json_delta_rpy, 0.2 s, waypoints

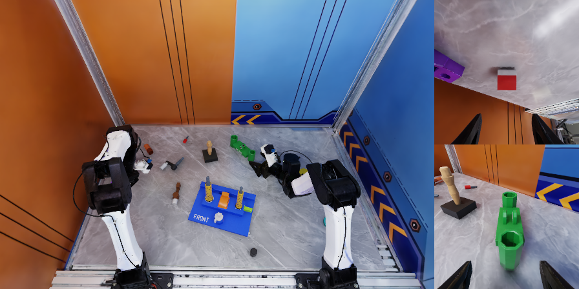R 493 -125 51, 73 63 -25, 66 -75 1, 72. L 330 434 94, -29 32 -90, -74 -68 0, 58. Camera -135 49 872, 66 1 -75, 1 -100 -1

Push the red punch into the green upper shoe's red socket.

{"right": {"position": {"x": 2.2, "y": -2.9, "z": -5.7}, "rotation": {"roll": -0.2, "pitch": 0.2, "yaw": -0.7}}, "left": {"position": {"x": -0.1, "y": -0.2, "z": -0.2}, "rotation": {"roll": -0.1, "pitch": -0.1, "yaw": 0.0}, "grip": 0.64}}
